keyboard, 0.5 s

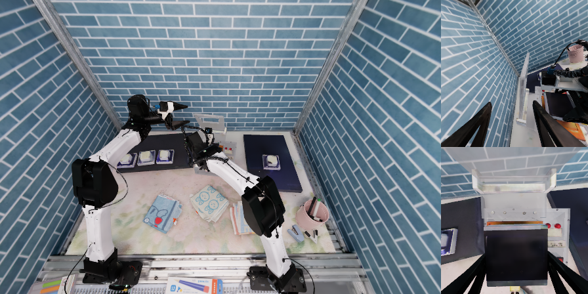R -50 637 504, 9 68 73, 99 0 -12, 87. L -147 472 577, 98 1 19, 16 49 -86, 66. Camera 800, 1 77 64, 100 -1 0

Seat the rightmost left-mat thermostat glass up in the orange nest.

R> x41 L> r1
